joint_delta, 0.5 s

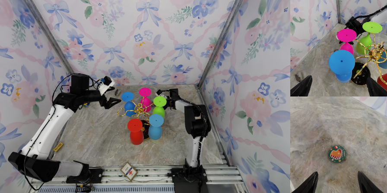R joints 7 118 76 -7 -30 -31, 494 -165 66, 49 56 -67, 74 -67 -1, 67. L joints -15 80 89 -44 37 29, 338 109 360, 45 -76 -47, -88 -47 -9, 93. Camera -107 -59 879, 64 1 -77, -1 -100 -1

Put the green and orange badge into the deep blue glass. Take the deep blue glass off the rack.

R503507506505488501499 L496504514491513508500
